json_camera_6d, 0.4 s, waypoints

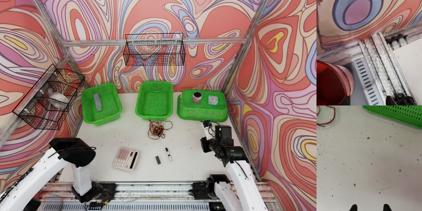R 254 189 753, -13 3 99, 97 -21 13, 27. L -518 404 543, -49 29 82, 38 -77 50, 36. Camera 853, -3 -65 -76
{"right": {"position": [0.254, 0.189, 0.753], "rotation": [-0.215, -0.977, 0.002, 0.968, -0.213, 0.130], "gripper": 0.027}, "left": {"position": [-0.518, 0.404, 0.543], "rotation": [-0.783, -0.562, -0.269, 0.384, -0.775, 0.502], "gripper": 0.036}}

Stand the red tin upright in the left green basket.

{"right": {"position": [0.253, 0.190, 0.753], "rotation": [-0.205, -0.979, 0.001, 0.971, -0.204, 0.125], "gripper": 0.026}, "left": {"position": [-0.531, 0.416, 0.519], "rotation": [-0.714, -0.619, -0.327, 0.367, -0.729, 0.578], "gripper": 0.037}}
